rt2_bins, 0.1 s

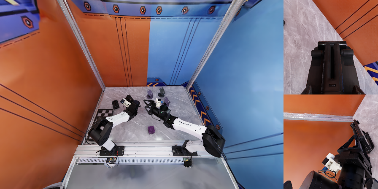R 305 25 258, 66 74 -9, -1 -11 -99, 93. L 404 177 154, 88 29 -38, 47 -61 64, 48. Camera -114 55 885, 64 0 -76, 0 -100 0

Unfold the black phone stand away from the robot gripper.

0 127 131 128 128 129 127 0 114 120 138 104 120 119 168
